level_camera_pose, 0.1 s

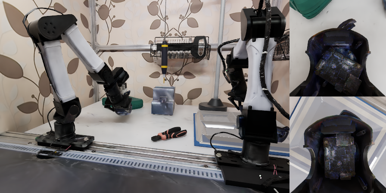R 463 203 783, 39 92 8, 26 -3 -97, 76. L -118 229 861, 15 76 64, 97 2 -25, 76. Camera 287, 0 18 98, 100 0 0
R616551446539592508526497403076 L471557465515576564597502475076

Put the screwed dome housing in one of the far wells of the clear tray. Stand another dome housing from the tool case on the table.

R620554447539591510527499404062 L472561465518575564596500473062
